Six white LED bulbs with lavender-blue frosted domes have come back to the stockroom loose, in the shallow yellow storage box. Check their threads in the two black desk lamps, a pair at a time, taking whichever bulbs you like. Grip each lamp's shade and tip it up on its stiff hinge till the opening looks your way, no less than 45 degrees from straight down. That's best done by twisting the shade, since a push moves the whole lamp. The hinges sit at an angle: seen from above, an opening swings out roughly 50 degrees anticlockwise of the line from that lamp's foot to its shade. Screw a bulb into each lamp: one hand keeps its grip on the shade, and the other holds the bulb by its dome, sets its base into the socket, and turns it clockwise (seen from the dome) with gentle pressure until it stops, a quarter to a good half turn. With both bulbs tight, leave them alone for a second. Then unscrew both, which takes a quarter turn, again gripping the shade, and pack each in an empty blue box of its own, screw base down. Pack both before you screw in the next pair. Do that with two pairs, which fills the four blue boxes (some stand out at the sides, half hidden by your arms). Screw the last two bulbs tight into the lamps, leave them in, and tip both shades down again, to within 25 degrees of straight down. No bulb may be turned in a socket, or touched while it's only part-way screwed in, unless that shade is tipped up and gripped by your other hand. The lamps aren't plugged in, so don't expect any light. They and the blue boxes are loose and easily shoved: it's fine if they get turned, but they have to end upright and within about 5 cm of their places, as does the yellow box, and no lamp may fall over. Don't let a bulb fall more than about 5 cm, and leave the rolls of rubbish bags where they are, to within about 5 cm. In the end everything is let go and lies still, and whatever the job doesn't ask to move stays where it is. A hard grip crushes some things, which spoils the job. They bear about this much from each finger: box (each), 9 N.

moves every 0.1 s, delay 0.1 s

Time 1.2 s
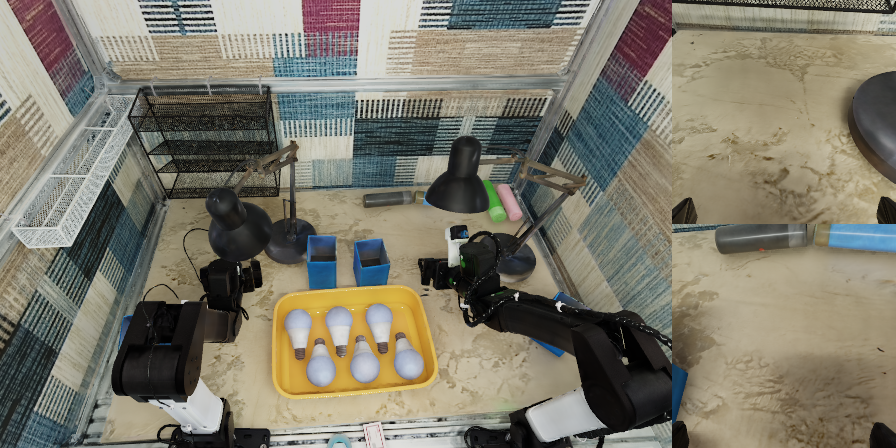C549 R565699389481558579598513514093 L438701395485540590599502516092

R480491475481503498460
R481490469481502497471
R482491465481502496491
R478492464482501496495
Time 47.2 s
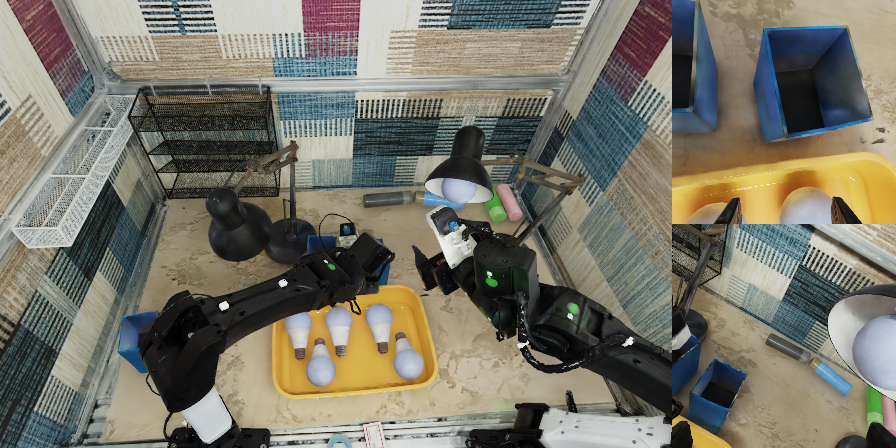C549 R548635359476527593584458534089 L515685369520580557598479495045

R496524498515507492500 L474517460485497510500
R500525495514508493500 L472518459485497512500
R503524493514508494500 L471516458485497512500
R504522491513508495500 L471515460486496512500
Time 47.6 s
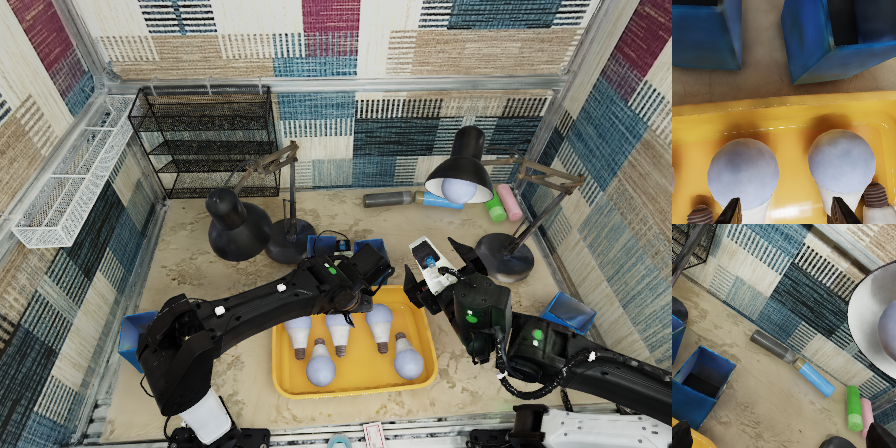C549 R546646356482518597580446526089 L510691358512590543599488499045

R507524489512508495500 L470514459486496513500
R509524486511508496500 L468513457485496515500
R510523486510508497500 L469512460487497514500
R513525484509507498500 L470510462488497515500
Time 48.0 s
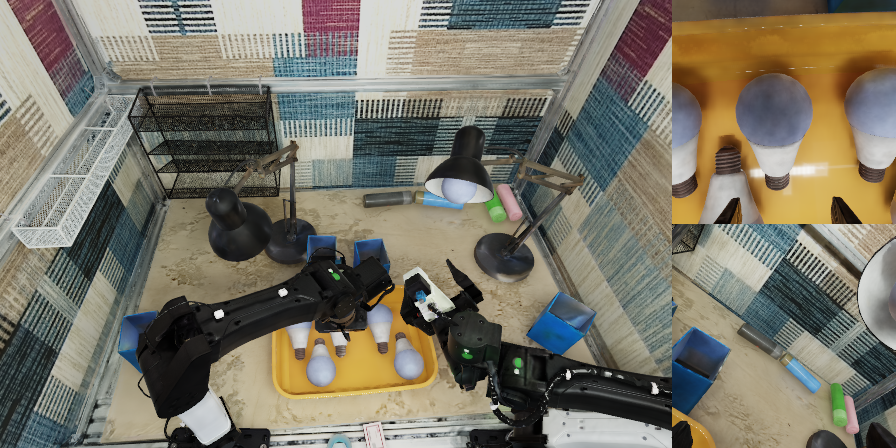C549 R548656351486510599577438517089 L505694346502596528600497501045

R515524484508507498500 L472508466489497514500
R516524484507506498500 L473507469491498513500
R512514490505505500500 L478505479494498511500
R512510492504505501500 L480506485496499510500
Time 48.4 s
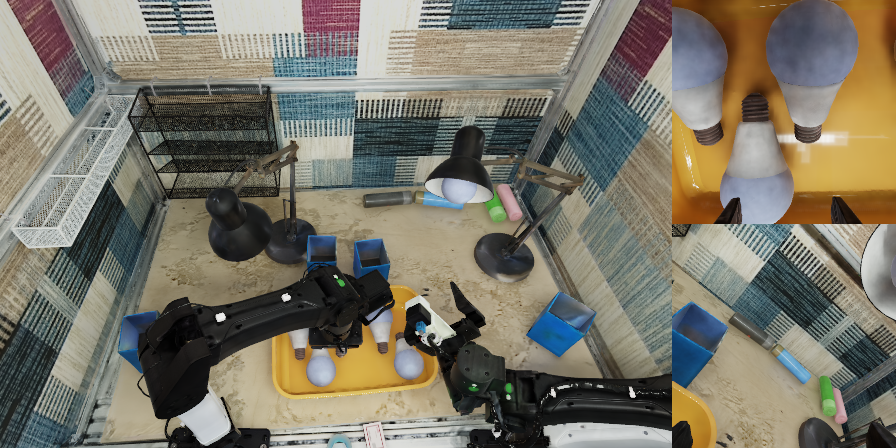C549 R551664346490504599575434510089 L501696338494598518600505502045

R510510492503504501500 L482506489497499509500
R509516490502502498500 L483507490498499509500
R508517492501502497500 L484507491498499508500
R508514493501502497500 L485508492498500508500
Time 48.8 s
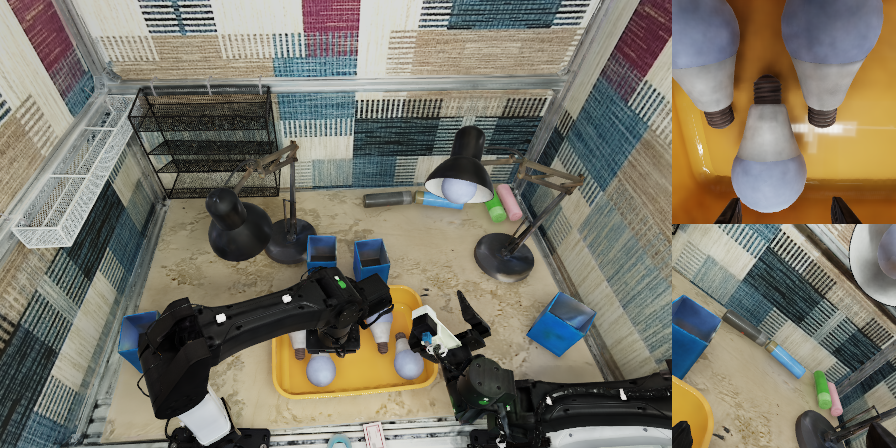C549 R554666343492501600576435507089 L499696335492599515600508502045

R506511496 L485508494499500508500
R505512496 L486507495500500508500
R504512496 L487507496500500507500
R504514495501500497500 L487506496500500507500
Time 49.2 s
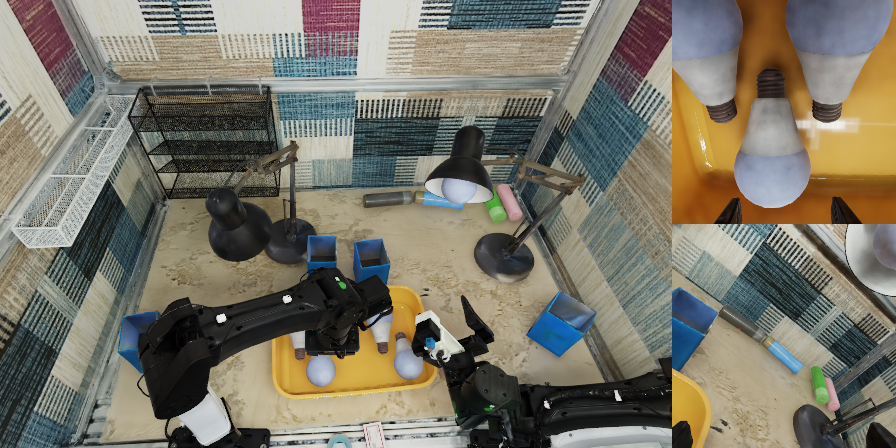C549 R555668342494500600576436505089 L499696335491599513600509502045

R505514494501500496500 L487506497500500507500
R504512496501500497500 L487506497500500507500
R503507497 L489505498501500506500
R502505499 L492503500502500505500
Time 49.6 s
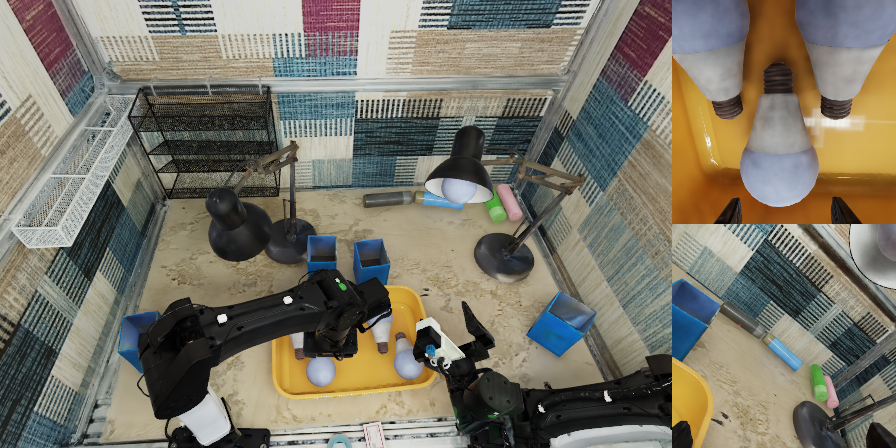C549 R556670341494500600576435504089 L497698333488599512599512502045

R502505499 L495502502502500503500
R501507499500499496500 L498501502
R501508499499499496500 L499501502
R500506499499499496500
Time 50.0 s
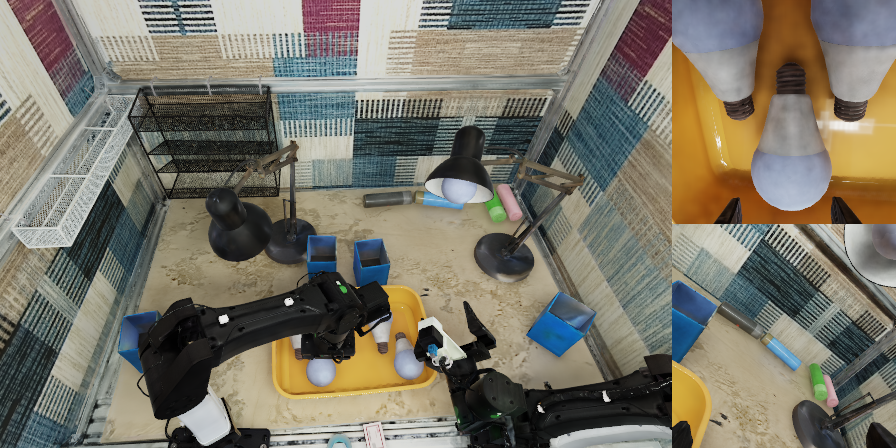C549 R557670341495500600576435504089 L496698334485598514599514502045

R500504499
R499504499
R500503500
R500502500
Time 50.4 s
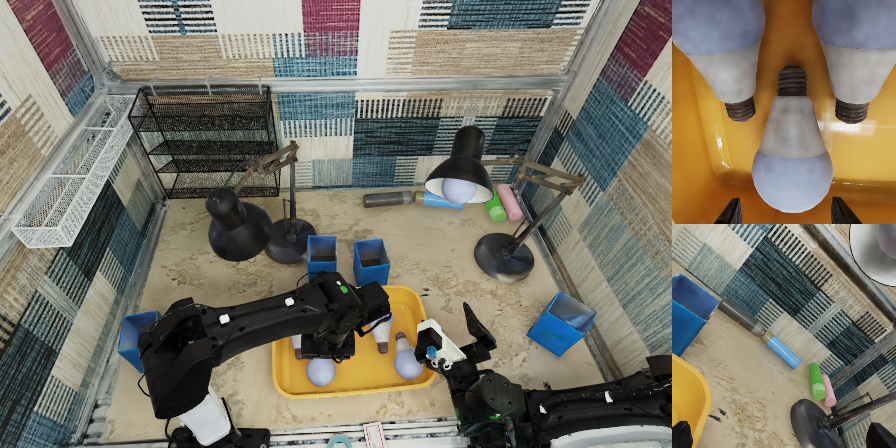C549 R557671340494500600574433504089 L495698334485598514599515502045

hold
hold
hold
hold
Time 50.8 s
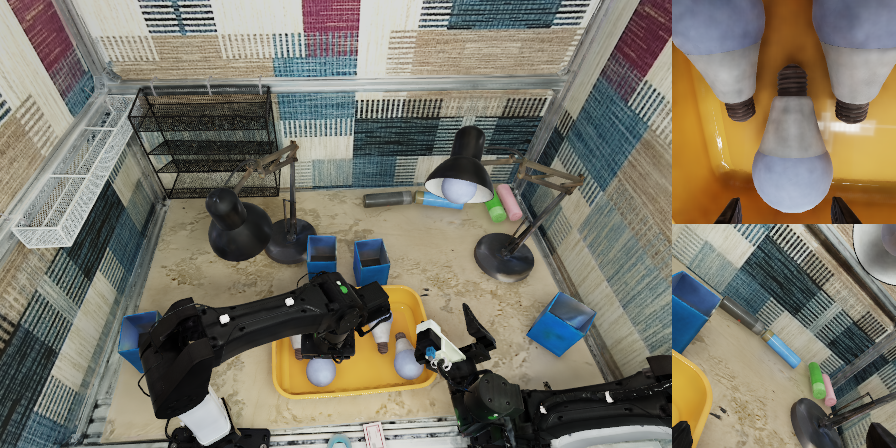C549 R557671340494501600574433505089 L495698334485598514599515502045

L499506507497498496500
L497512514494497492500
L497519521492496487500
L500522523491497483500
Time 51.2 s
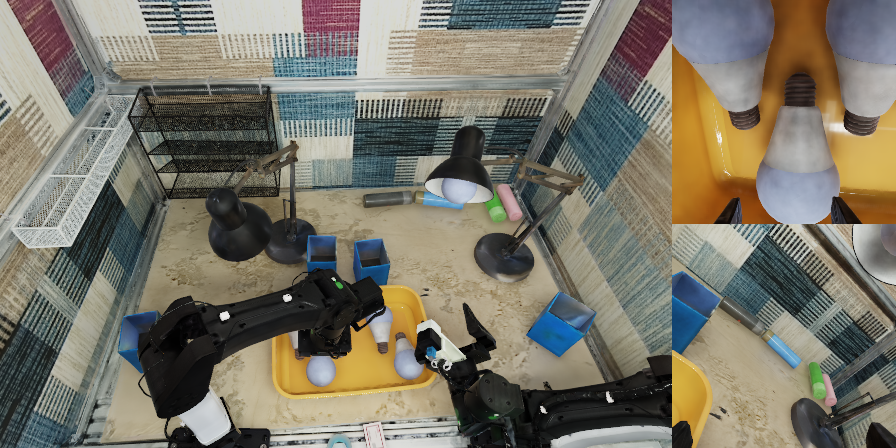C549 R557671340494501600574433505089 L492702337487599509599513508045

L507525518494501485500
L512525513497503488500
L515521509499504491500
L514519507500504493500
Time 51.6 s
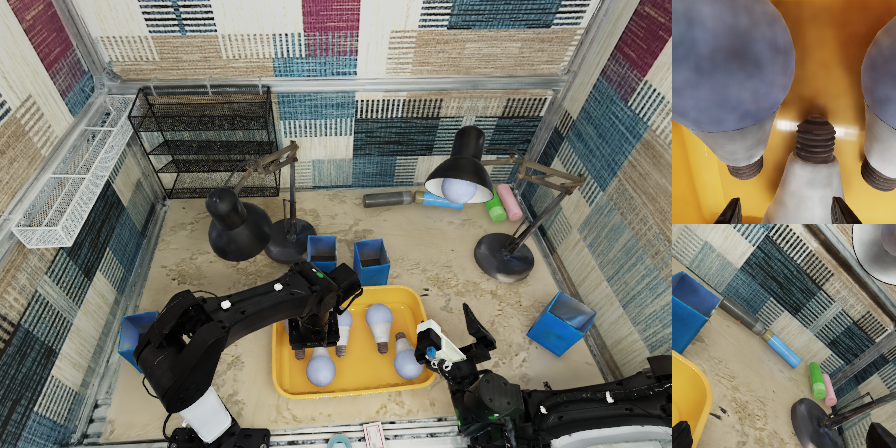C549 R557671340494501600574433505089 L491710341494600502599505509045

L512515506501503494500
L509512505501502495500
L507511504501501496500
L506510503500501496500
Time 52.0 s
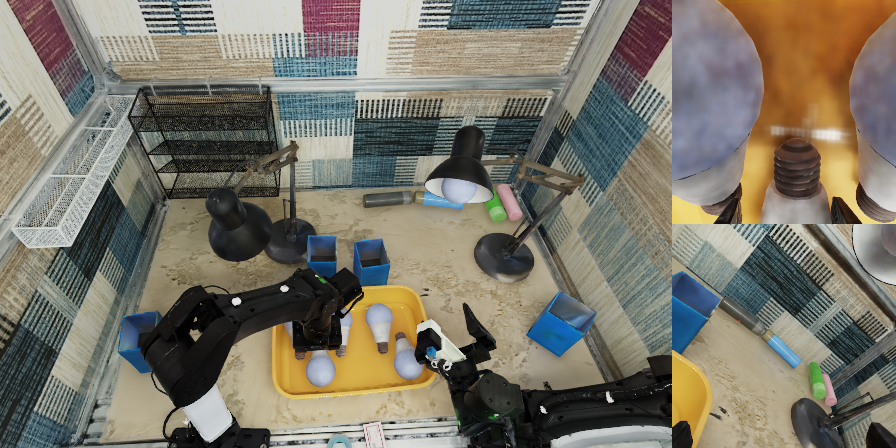C549 R557671340494501600574433505089 L492715342497600503600503507045

L506509503500501496500
L506508504500501496500
L506508504500500496500
L506506503500500497500
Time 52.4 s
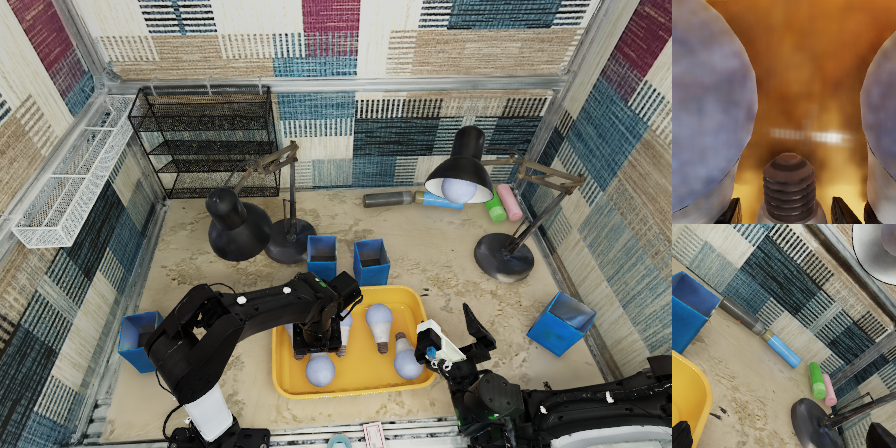C549 R557671340494501600574433505089 L492718342497600503600503507045

L506503502500501497500
L506501502500501497500
L505500502500501497500
L505499502500501497500
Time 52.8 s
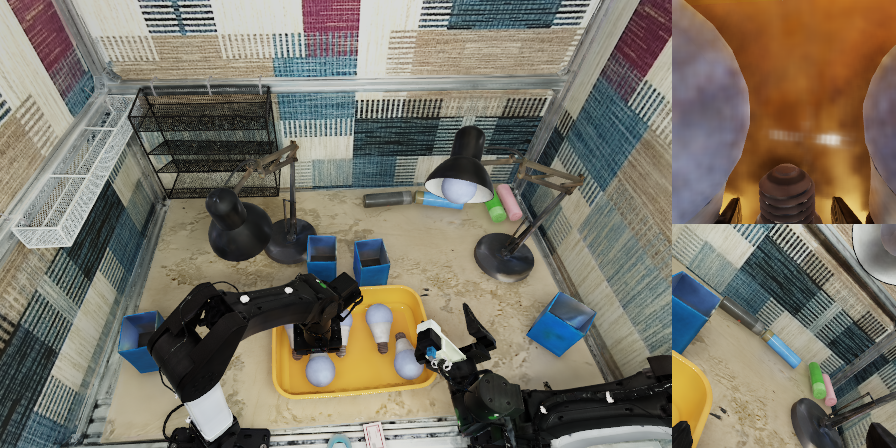C549 R557671340494501600574433505089 L492719343497600503600502507045

L504500501500501497470
L504500501500500497470
L503500501500500498477
L503500501500500498477
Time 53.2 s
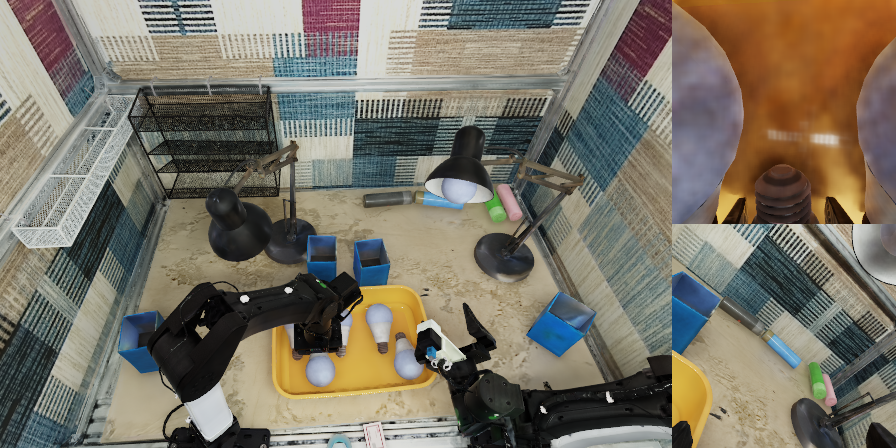C549 R557671340494500600574433505089 L493719343498600503600501507038

L502500501501500498477
L502500501
L502500501
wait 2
L501486501
L501471501
L505457505503498497490
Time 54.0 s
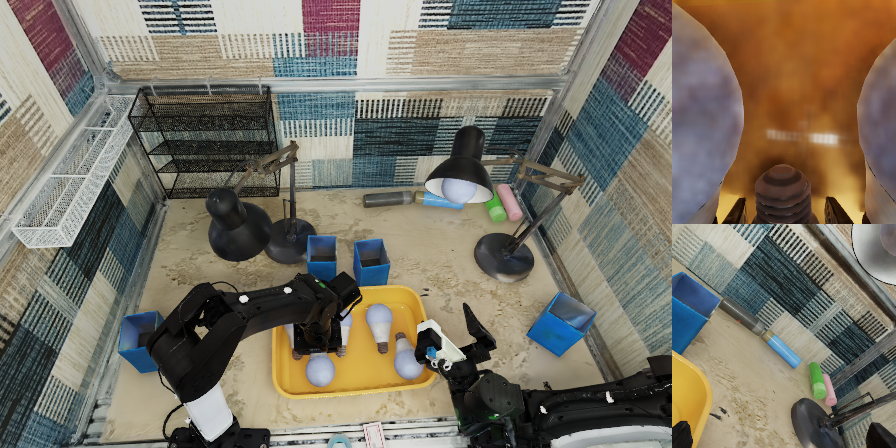C549 R557671340494500600574433505089 L493718343499600502600501507038

L507445509505497494490
L504455507505497495490
L504460510507494492490
L506464514508491489490
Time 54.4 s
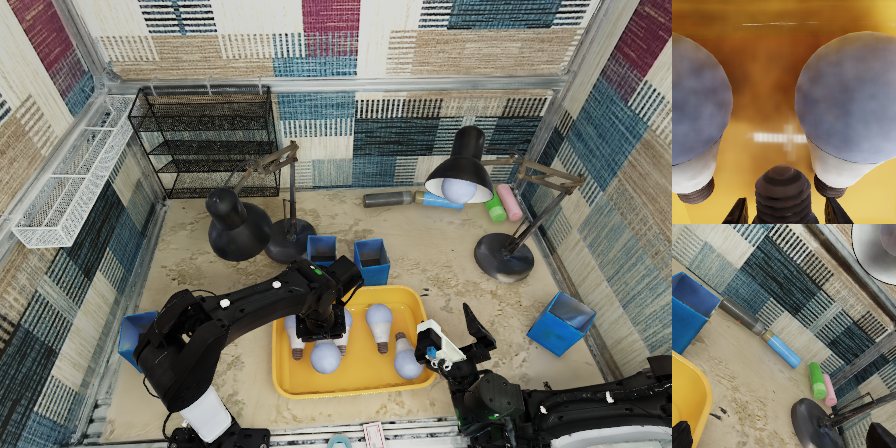C549 R557671340494500600574433505089 L496706346507599509599493508038

L514463524511488484490
L522461532514487480490
L529463538516487477490
L532465540516487476490
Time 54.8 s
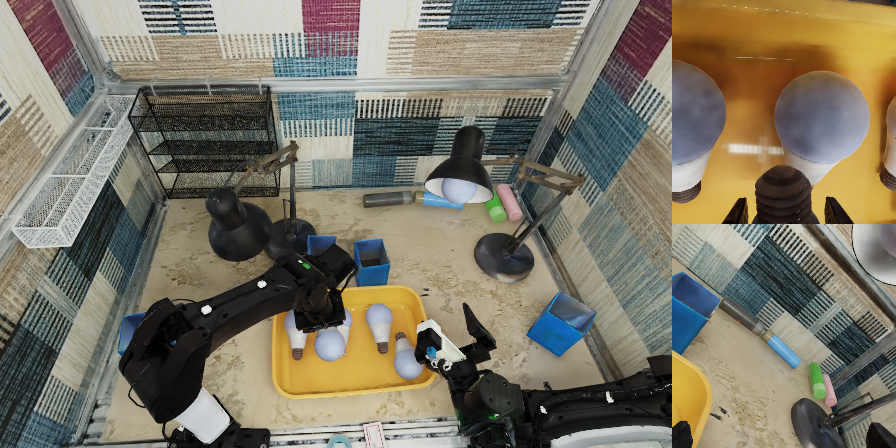C549 R557671340494500600574433505089 L499699353518596519596478517038

L526470531512490481490
R486504505500495499500 L526469532512491481490
R472507511500491497500 L528468535512490479490
R473506510500491498500 L524470530511492482490
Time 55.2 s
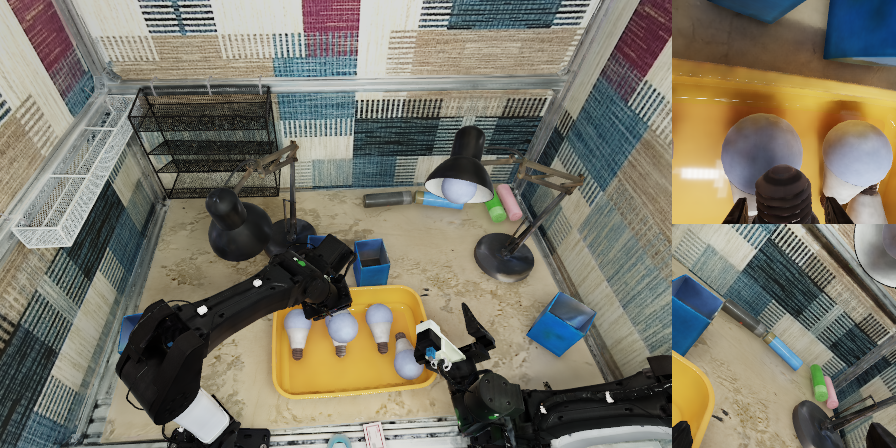C549 R555672341491500600572431507089 L505695362531590530590462522038

R465505511500488499500 L523471529511493482490
R461502512501485502500 L522472528510493483490
R457502515501484503500 L522473528510493482490
R464501511501486503500 L518477523508494485490
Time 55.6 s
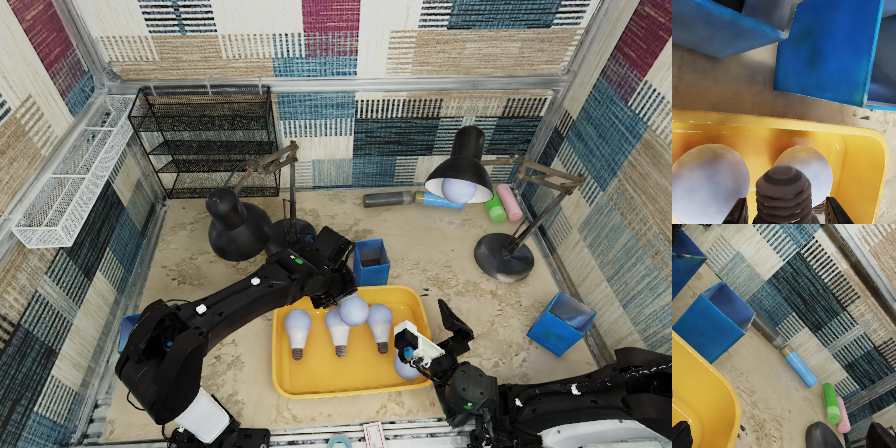C549 R544678346481503598564425515089 L510689369541582540582447524038

R467497508501486505500 L517481521507495487490
R471495507501488506500 L514485518505496489490
R473498508501489505500 L513488517504496490490
R476499506501490504500 L511489515504497491490
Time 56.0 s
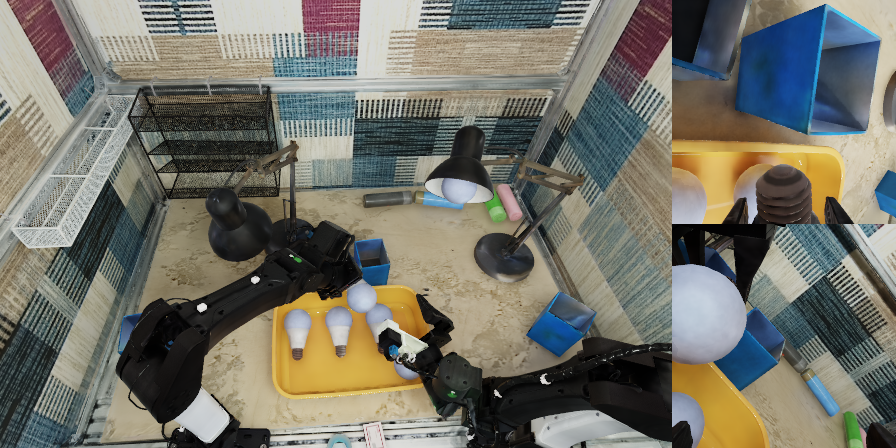C549 R536679349469503595562425523089 L513686374547576545575439524038

R480498505501492504500 L511489513504497492490
R485495504501494504500 L509490510503498493490
R487494504501495504500 L508491509503498494490
R489496504501496504500 L507492509502498495490
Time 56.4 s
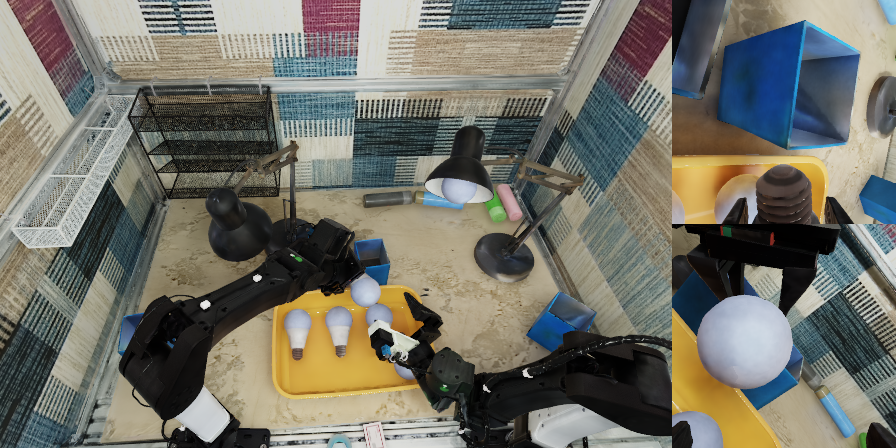C549 R531680350462503593561426527089 L515685376550572547572435524038

R488498504501496503500 L507492509502498495490
R488499504501496502500 L507493509502498494490
R489497504501497503500 L507491509503498494490
R492495504501498503500 L507491508503498495490
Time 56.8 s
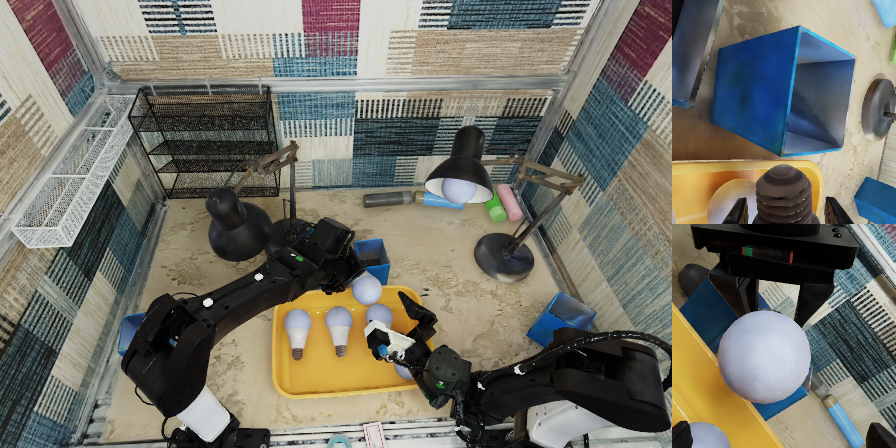C549 R529681351458503591560426530089 L515685377551571548570433524038

R495495503501499503500 L506492506502498496490
R497495502 L505493505502498497490
R497496502 L504493504502499497490
R498496502 L504493504502499497490
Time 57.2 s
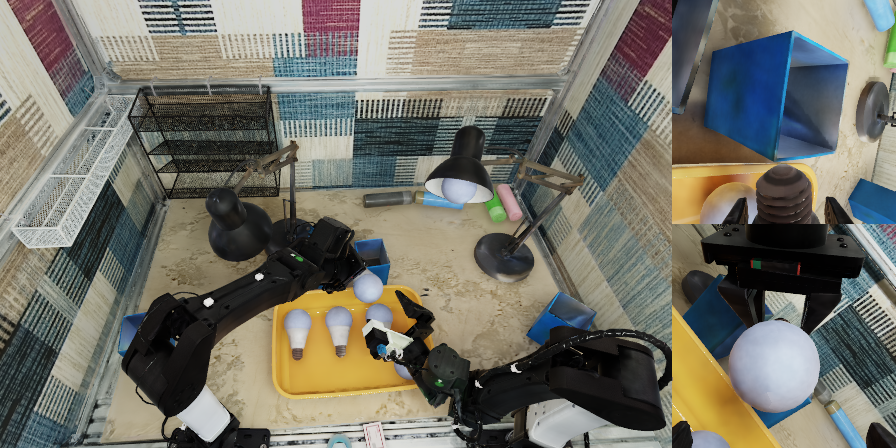C549 R528681351457503590560426531089 L516684378552570549569432524038

R498497502 L504493504502499497490
R499497502 L504494504
R499498501 L503496502
L502497502
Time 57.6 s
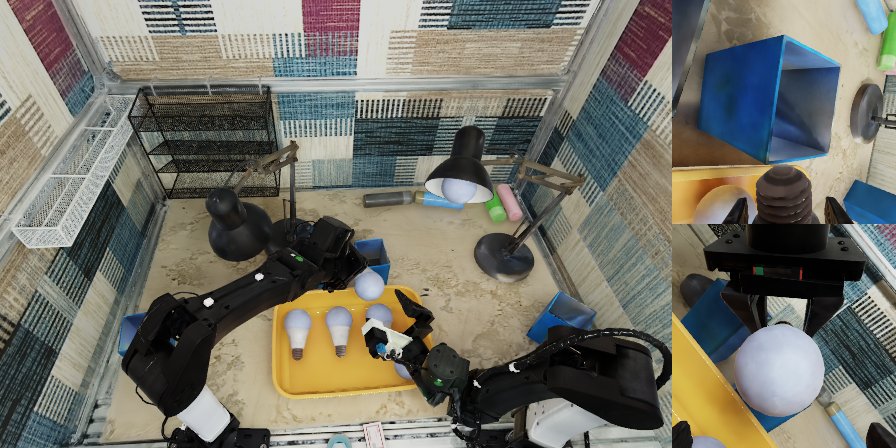C549 R527680351457502590561427530089 L516683379553568550567430524038

L501498501
hold
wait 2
R494497511500503500500
R489495520500505500500
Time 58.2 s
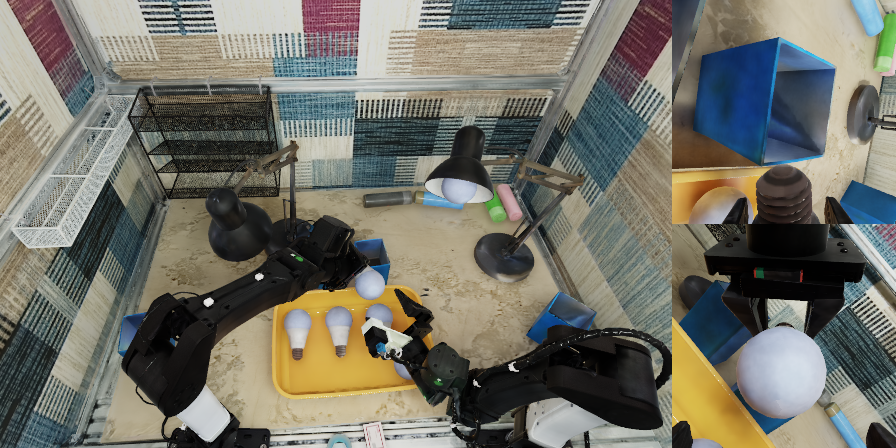C549 R527680352458501591562427530089 L517683379553568550567430524038

R488495521500505500500
R491500519500504499500
R495507516499504497500
R495508516499504497500
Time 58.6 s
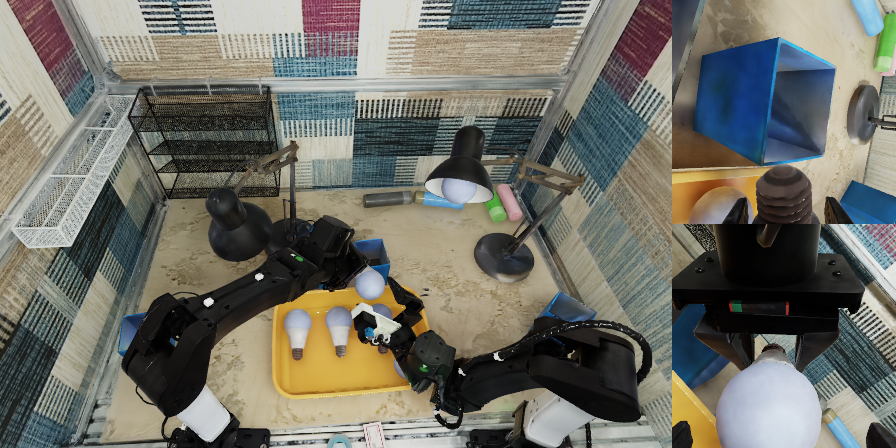C549 R523678358462499593565428526089 L517683379553568550567430524038

R496505514499503498500
R497503510
R498503508499502499500
R497506507
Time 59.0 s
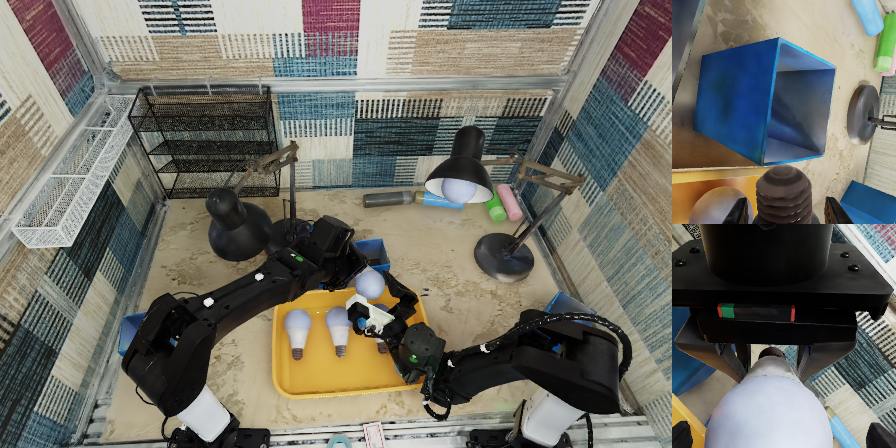C549 R522678362465499594566428524089 L517683379553568550567430524038

R497507508499502498500
R498507509499502498500
R498505508
R499503505
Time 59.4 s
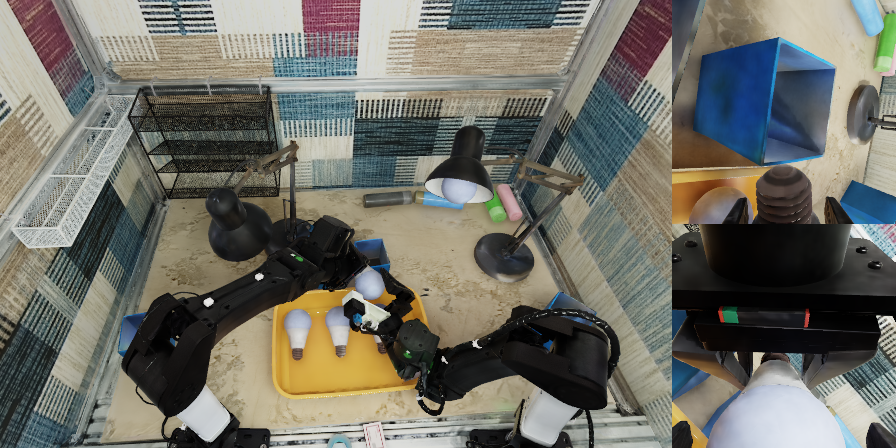C549 R520679365467500594565428523089 L517683379553568550567430524038

R500502502
R500503500
R500503500
R500503500499500499495
R500503500499500499495
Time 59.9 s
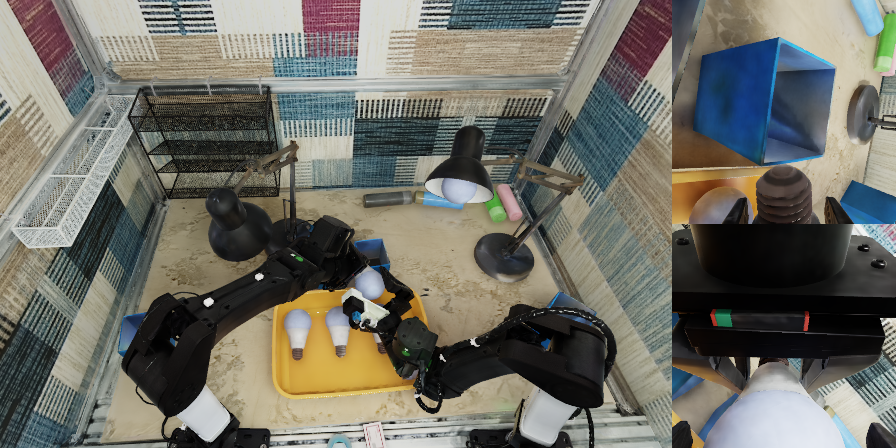C549 R520679365467500594565428522087 L517683379553568550567430524038

R500503500499500499490
R500503500499500499490
R500503500500500499490
R500502500500500500490
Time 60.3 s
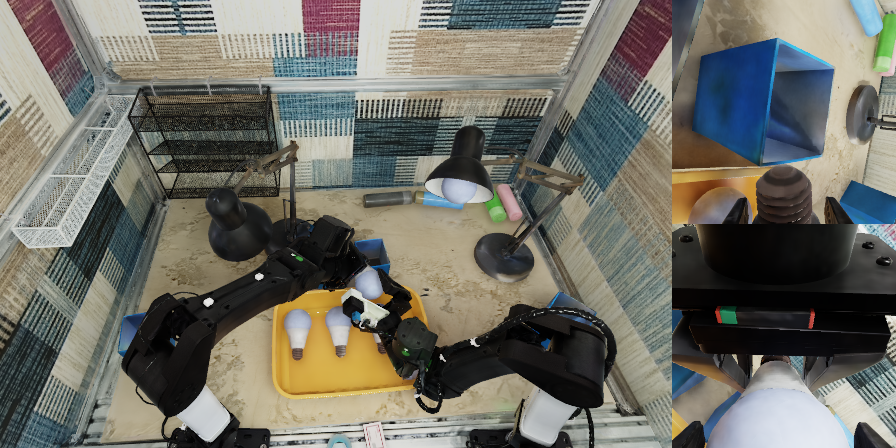C549 R520679365467500594565427523075 L517683379553568551567430524038

R500501500500500500490
R500499500500500500490
R500498500500500500490
R500498500500500500492
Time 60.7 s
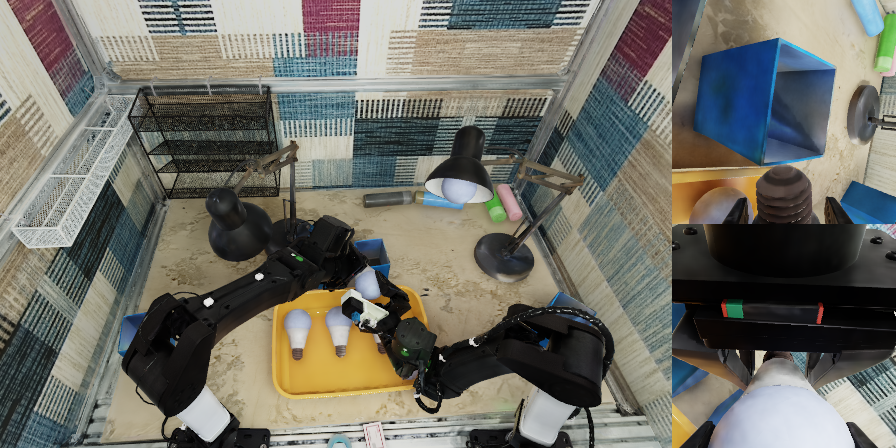C549 R520680365467501595564427523064 L517683379553568550567430524038

R500498500500500500495
R500499500500500500495 L500499500500500500519
R500499500500500500505 L500499500500500500519
L500499500500500500516
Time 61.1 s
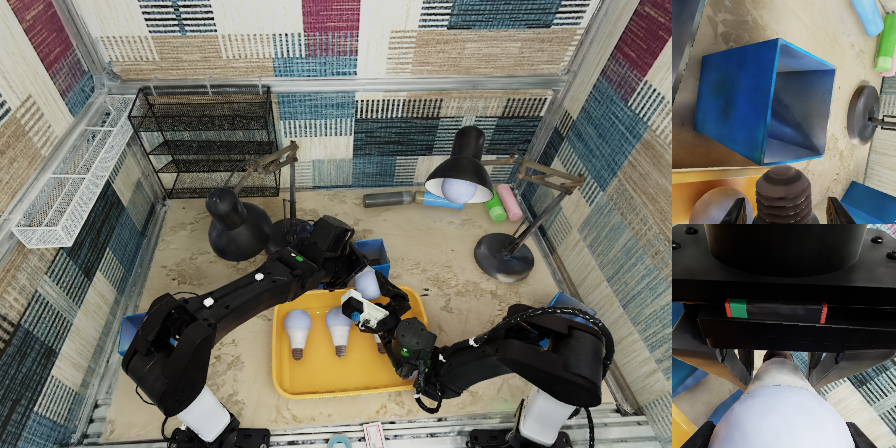C549 R520680365467501594564427523064 L517682379553568551567430524056

R500497500
R500496500 L491492491
R500496500 L483481484
R500496500 L484481484
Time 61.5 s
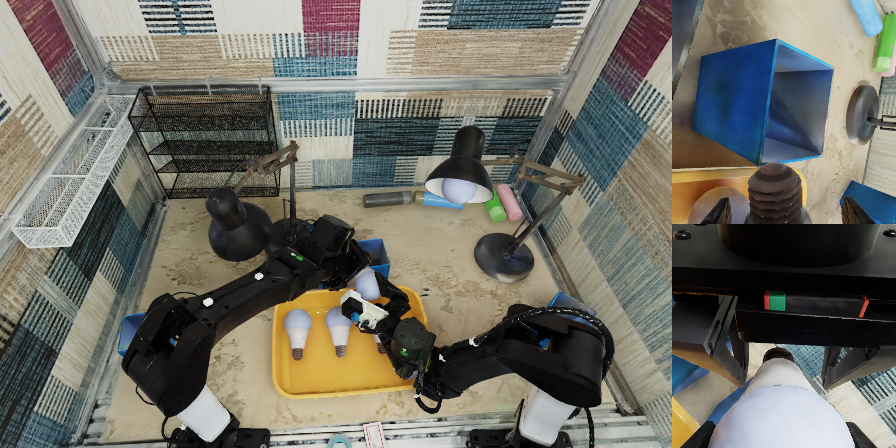C549 R520681365467502594564426523064 L516682378553569550568430524056

R500496500 L483469485505504496500
R500496500 L484465486508507493500
R500496500 L486472488507507494500
R500497500 L492473485509511492500
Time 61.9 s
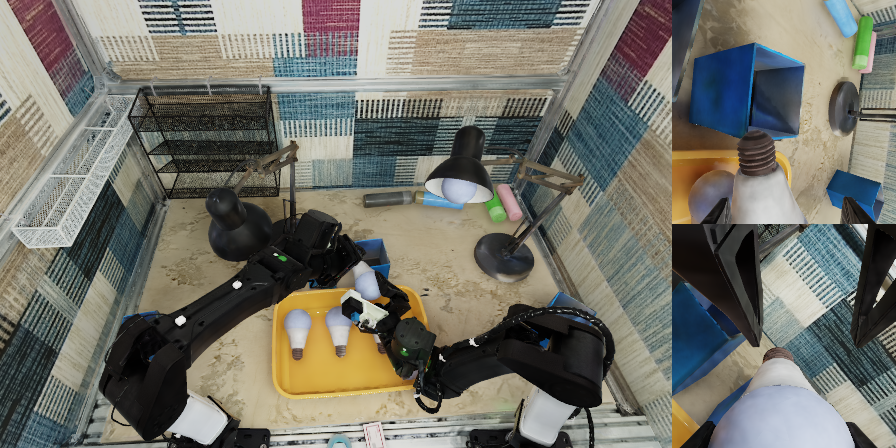C549 R520680365467501594564427523064 L511669375559561553563424517056

L499474484511514490500
R496496499503499498500 L500474483514516487500
R491492498505498494500 L500467483517516485500
R484486497509496489500 L499461483519516483500
